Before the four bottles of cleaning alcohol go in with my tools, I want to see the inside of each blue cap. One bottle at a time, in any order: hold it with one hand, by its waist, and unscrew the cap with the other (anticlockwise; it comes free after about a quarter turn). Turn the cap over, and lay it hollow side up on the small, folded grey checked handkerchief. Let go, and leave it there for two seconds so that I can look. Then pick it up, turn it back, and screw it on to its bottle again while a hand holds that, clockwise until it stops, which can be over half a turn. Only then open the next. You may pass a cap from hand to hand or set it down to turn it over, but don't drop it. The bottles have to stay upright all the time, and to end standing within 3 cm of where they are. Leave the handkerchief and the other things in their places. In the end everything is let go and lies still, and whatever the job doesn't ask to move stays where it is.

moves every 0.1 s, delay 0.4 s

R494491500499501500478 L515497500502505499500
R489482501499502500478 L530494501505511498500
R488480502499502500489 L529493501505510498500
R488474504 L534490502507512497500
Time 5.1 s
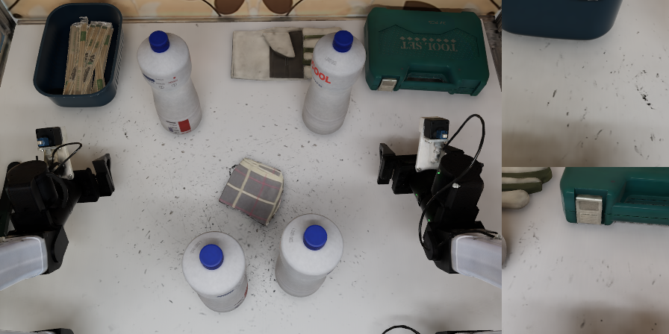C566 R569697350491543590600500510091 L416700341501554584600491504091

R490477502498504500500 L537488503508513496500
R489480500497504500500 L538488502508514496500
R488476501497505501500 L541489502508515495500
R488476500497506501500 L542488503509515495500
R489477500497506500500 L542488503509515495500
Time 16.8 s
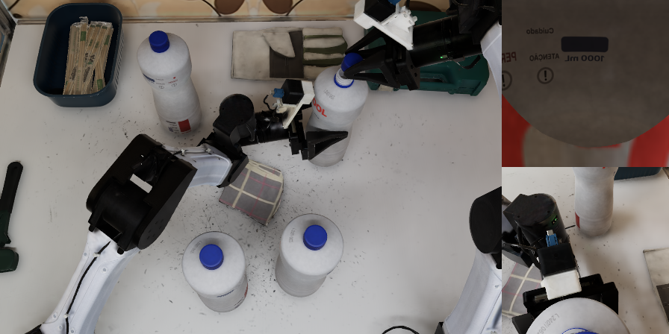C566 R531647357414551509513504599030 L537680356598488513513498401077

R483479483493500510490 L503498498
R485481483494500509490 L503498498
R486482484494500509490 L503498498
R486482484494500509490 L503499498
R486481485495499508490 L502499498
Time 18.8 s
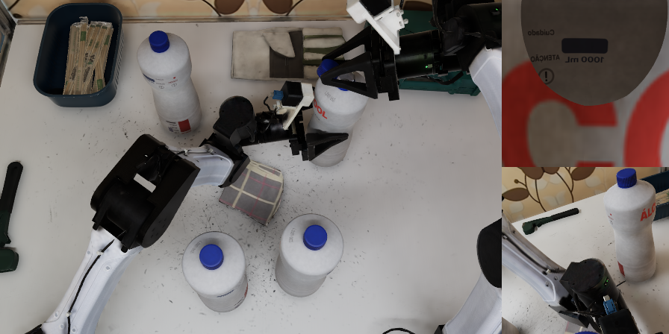C566 R521639349406534504513525596030 L537680356598486511511500401077

R500503502
R500503502
R500503502
R500503502
R500503502 L501500499500500500515
R500503502 L501499499500500500515
R500503502 L500499499500500500512
R500502502 L496502504
R500502502 L494502506
R500502502 L494502505
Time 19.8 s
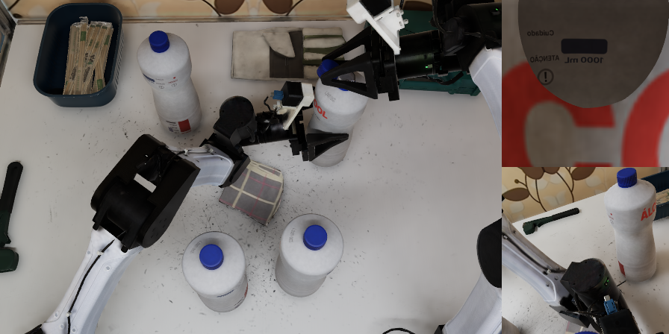C566 R521639349406534504513525596030 L538680355598485510510500401084

R492496496493501505490 L483502503499500502500
R484491491487502510490 L470503501499500504500
R480486487482503515490 L457502499499500506500
R481475485482504518490 L452492498500500506500
R488466489490503516490 L465479498504500503500
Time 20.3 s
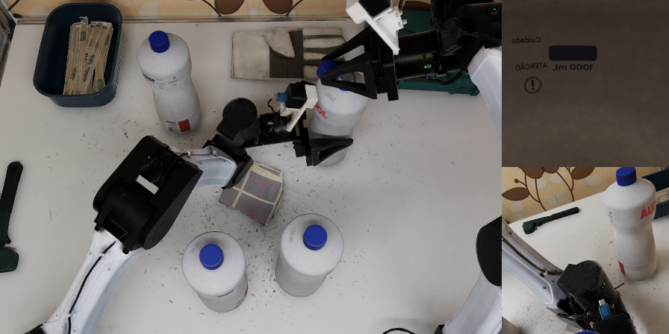C566 R521640349406534504513526596030 L539679354598485510510500400090

R491461492492503515490 L470467493508498501500
R492464494492502515490 L471464489510496501500
R493471493490502514490 L472467487510494501500
R494471493491502514490 L473459489512492500500
R495467494492502514490 L473456491513489499500
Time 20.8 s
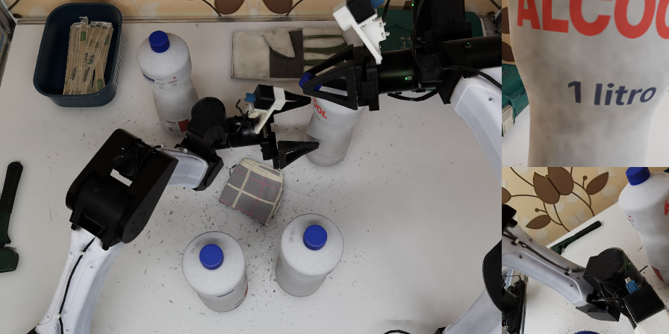C566 R514640346402521502513551585030 L523682354599493512512497401090

R496465494493502514490 L473454489514487499500
R497466494497501511490 L480464495512489499500
R498467494498502511490 L481464497512488498500
R499468493497502512490 L480464497511486498500
R499469492495503513490 L477459492512484498500
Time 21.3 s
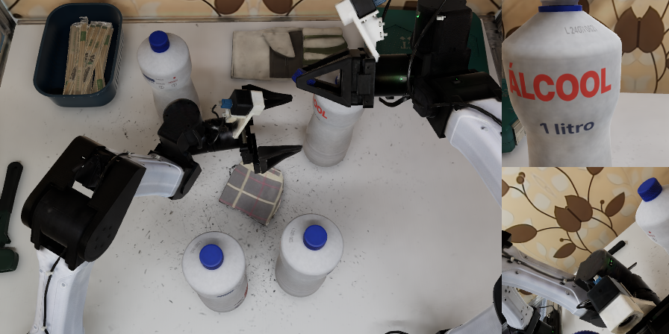C566 R511637345400508503508570571030 L514670346598492517517507402090

R500470493498503510490 L481461495512486498500
R500469495497504511490 L483459496512486498500
R501472496495505511490 L485463495511485498500
R501475497493505513490 L483462492510484498500
R502478498495505510490 L487467493509486499500
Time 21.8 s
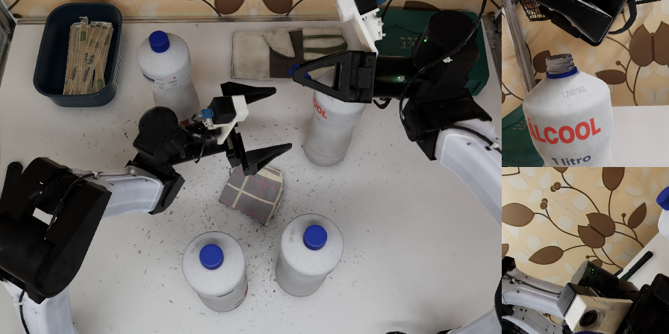C566 R510633344400498504501579562030 L508659342596488526528518406090

R502479500494506511490 L488466494509486498500
R502483501493506511490 L490471496508486499500
R502486501492506512490 L490473496507486499500
R502486502493506511490 L490474496507487499500
R503488503496506509490 L491483499504490500500
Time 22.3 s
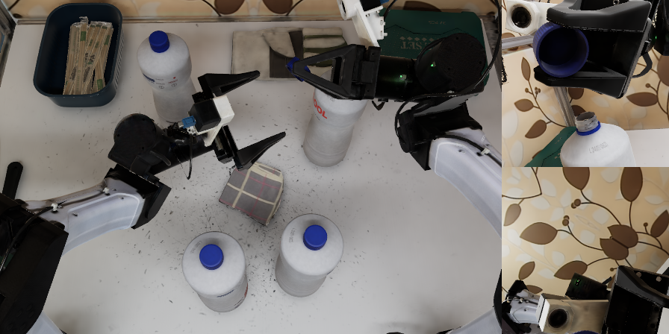C566 R509627342401489506493585553030 L504643339591479536541531414090

R503489504496506508490 L493488501503491501500
R503491504495505508490 L495491502502492501500
R503492503495505508490 L496489500502492501500
R503493503496505507490 L496485499503493500500
R503493503497505507490 L496483499503493499500
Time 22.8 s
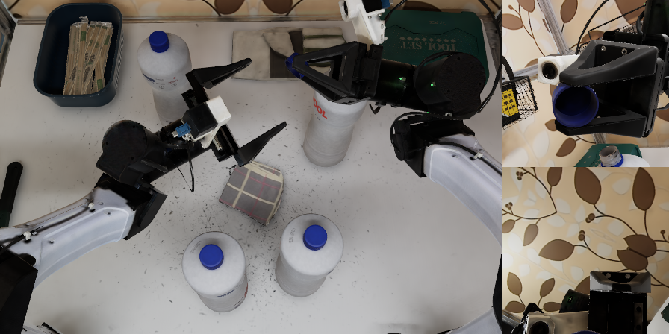C566 R509624342402481511487589543030 L502632336586473543551538423090

R503493503497505507490 L496483500503493499500
R503493503497505507490 L496482500504493499500
R504494504497505506490 L495480500504494499500
R504494504499505505490 L495481501504495498500
R504494503500505504490 L495483500503495498500
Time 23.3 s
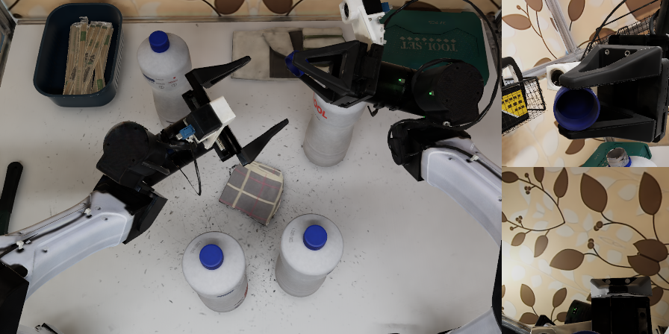C566 R509623342404477513483591537030 L502631336584474547554539425090

R503495502501504504490 L495486500503496499500
R503495502501504503490 L495487500503496499500
R503494501502503503490 L495487500503497499500
R502495501502503502490 L495487499502497499500
R502496499 L496488499502497499500
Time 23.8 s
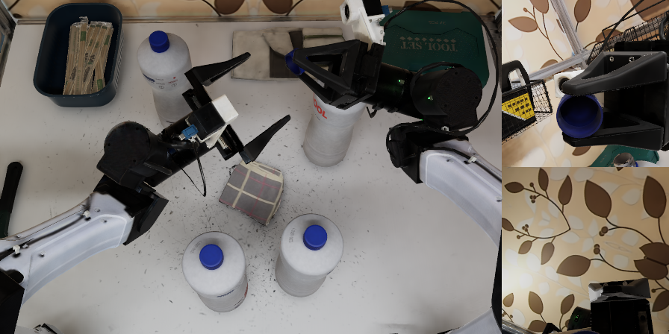C566 R509623343405475516481592533030 L503629336583473549556540428090

R501498499 L497492500
R500497498 L499498501
R500497498 L501503501
R500497498 L501504501
R500497498 L501503500
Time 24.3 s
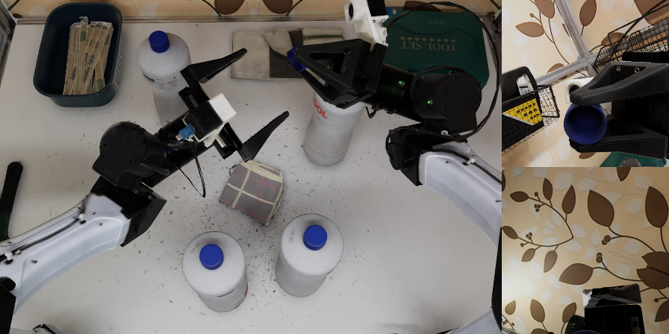C566 R509622344406472519480592534030 L501625336581470550558542430090

R500497498 L501502500
R500497498 L501502500
R500498498 L501502500
R500498499 L500502500
L500502500
L500502500
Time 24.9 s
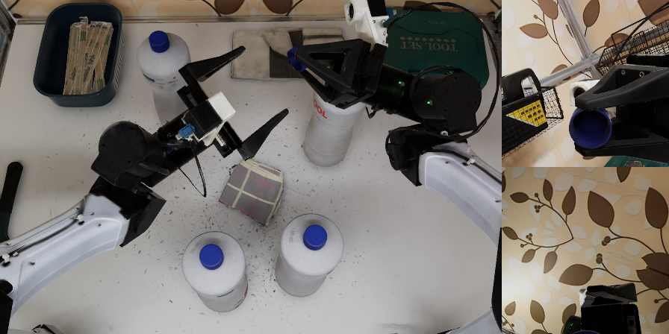C566 R509622344406472519480592534030 L501625336581471551559542431090

L500502500
L509499505500501500479
L517496508500501500479
L518496509500500500488
L517498510
L514500511
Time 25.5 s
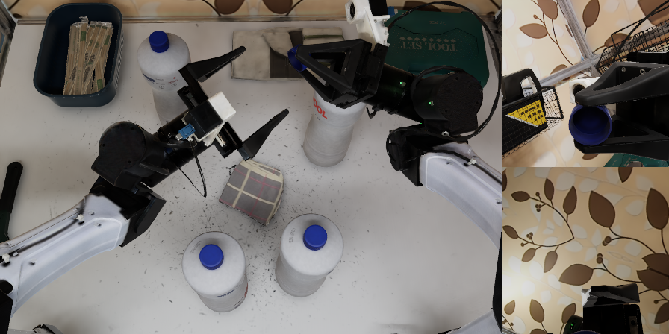C566 R509622343406472519480591535030 L501625336581471551559542431086

L514499512
L511501510
L509502508
L509503508
L510503508
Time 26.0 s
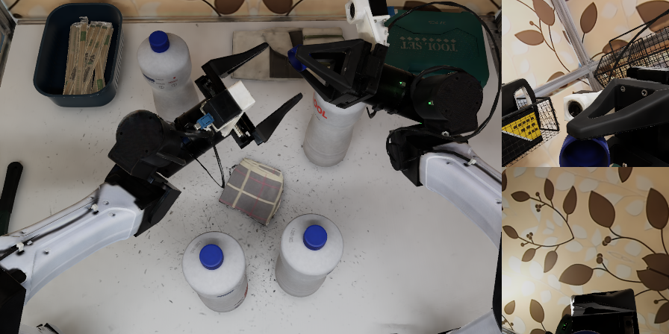C566 R509622343406472519480591535030 L508622338581469549558542430070

L509503508
L509503508
L508502508
L507503507
L505504505
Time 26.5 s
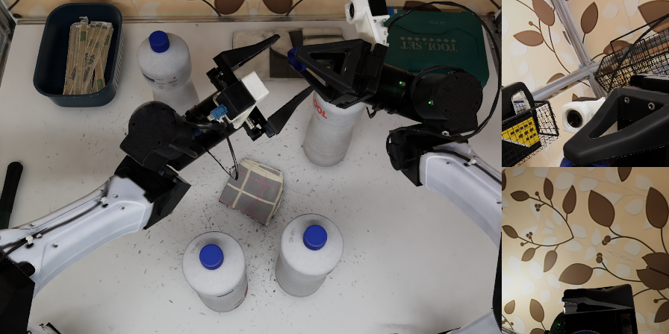C566 R509622343406472519480591535030 L511621340581470550558542430070

L503505504
L503504504
L502504504
L502504504
L502504503
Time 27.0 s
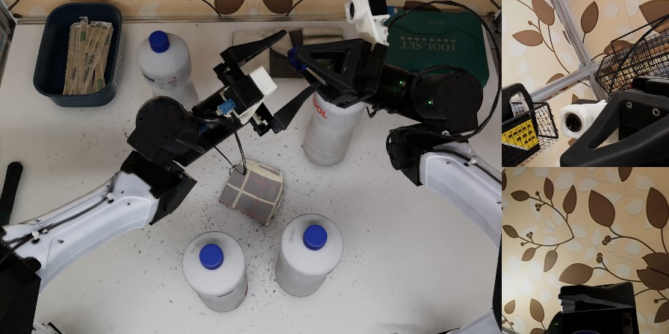C566 R509621343406472519480591535030 L513621341581470550559542431070

L502503502
L501500501
hold
hold
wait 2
L499500500500501500460
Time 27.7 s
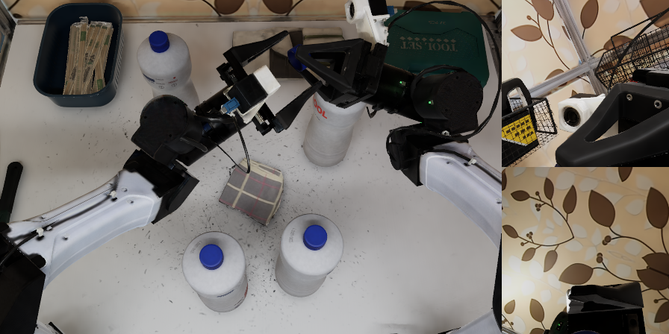C566 R509621343406472519480591535030 L513622342581471551559542431070

L499500500500501500460
L500500500500501500462
L501501499500501500483
L501501499500501500484
L500501499500501500484
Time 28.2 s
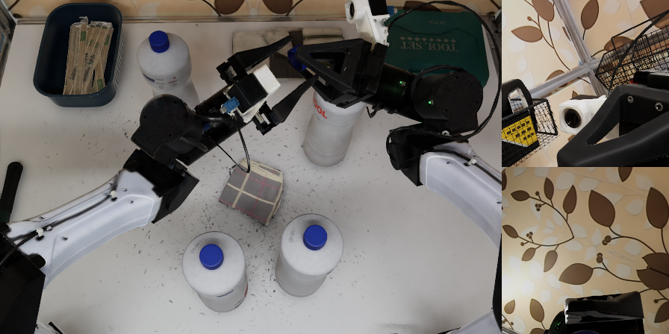C566 R509621343406472519480591535030 L513621343580471552559542431031

L500501499500501500484
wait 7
R500500500500500500540
R500500500500500500540
R500500500500500500534
R500500500500500500507 L498500502
L498499503
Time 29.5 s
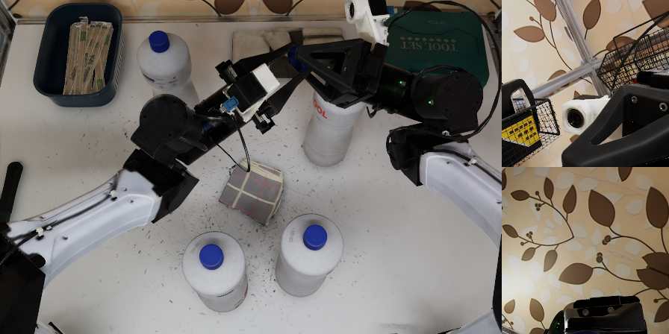C566 R509621343406472519480591535041 L513621342581471551559542431030

L498500502
L499500502
L499500502
L488501494
L478502486
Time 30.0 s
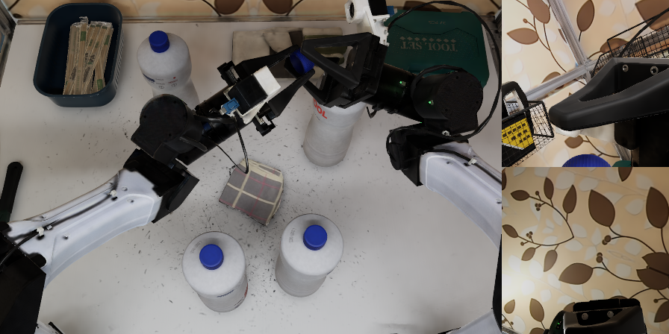C566 R509621343406472519480591535075 L514622342582471549557542430030

L473506481496499504490
L470499480496499506490
L474502482493499511490
L479518485489500516490
L486537489484500522490
L489550492481501525490
L491557494480501527490
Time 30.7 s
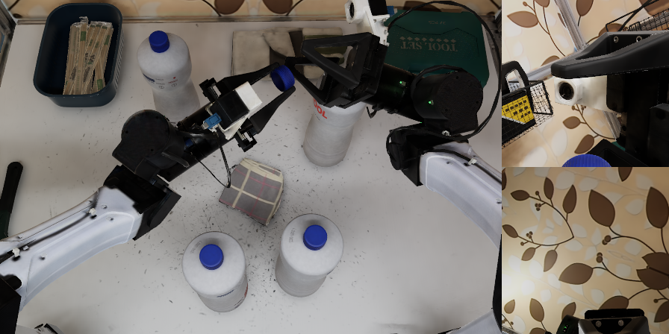C566 R509621343406472519480591535075 L507625337582477552557540429030

L491558494481501527490
L492554494482501526490
L492547494484501524490
L493529495489501517490
L494532497489501517490
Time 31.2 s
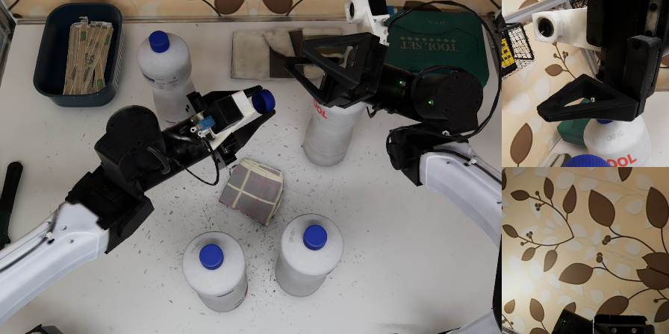C566 R509621343406472519480591535075 L502638334583507555549537421030

L495539499488501519490
L496532500490501516490
L496535499489501517490
L496537498488501518490
L497528499491501515490
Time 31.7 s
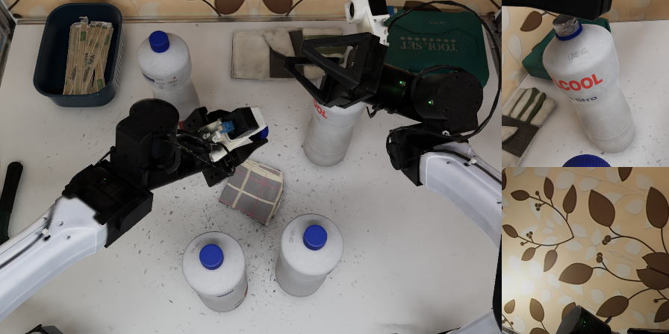C566 R509621343406472519480591535075 L500654333578537550540531414030

L497533498490501517490
L497537497488501518490
L498528498491502515490
L497533497489501517490
L496536496487501518490
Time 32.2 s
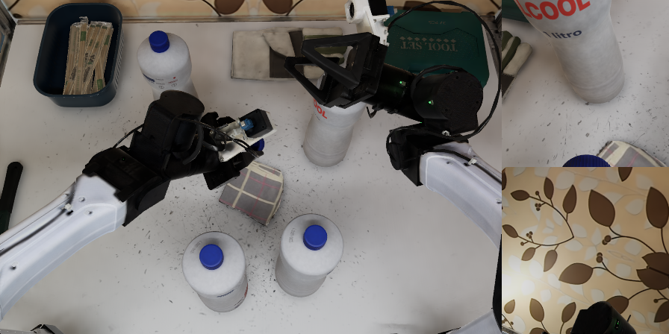C566 R509621343406472519480591535075 L498670334567561542536523410030

L498526497490502514490
L496531496488502516490
L494533494487502519490
L497536496485502521490
L495538494484502521490
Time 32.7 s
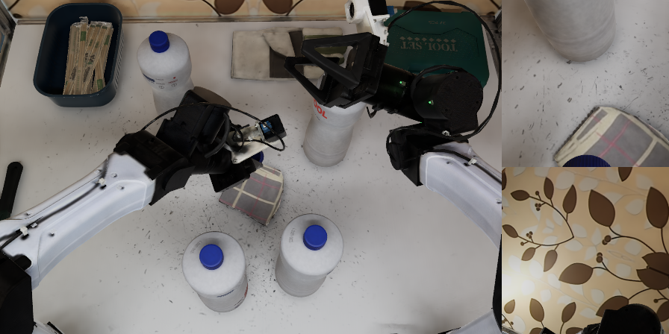C566 R509621343406472519480591535075 L499682335555577533533516407030

L492529491487502517490
L490523490489502515490
L491517490491502512490
L495515492492502511490
L495513492493502509490
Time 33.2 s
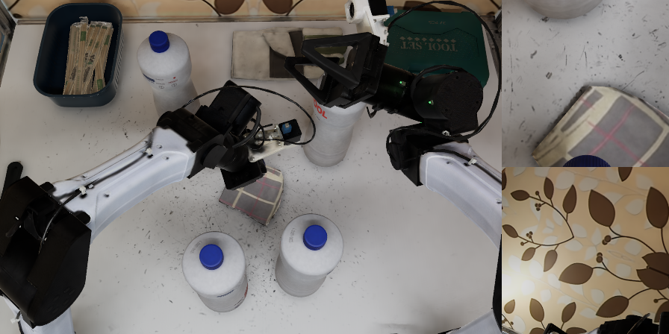C566 R509621343406472519480591535075 L500697337536592518531506405030

L495511491494502506490
L495509492496502504490
L496508493497502503490
L496511493497502503490
L496511493497502503490
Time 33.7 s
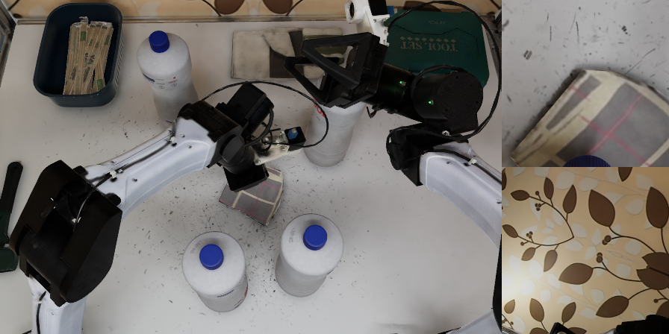C566 R509621343406472519480591535075 L499703336527596511531502405030

L497512493497502502490
L496512493497502502490
L496511493497502502490
L496509493497502502490
L496507493497502502490
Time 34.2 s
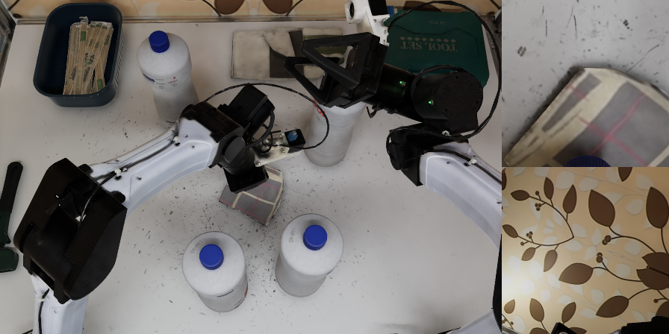C566 R509621343406472519480591535075 L498705336526596510531502405030

L496506492497502502490
L496506492497502503490
L496506492497502503490
L496505493497502502490
L497504493497502502490
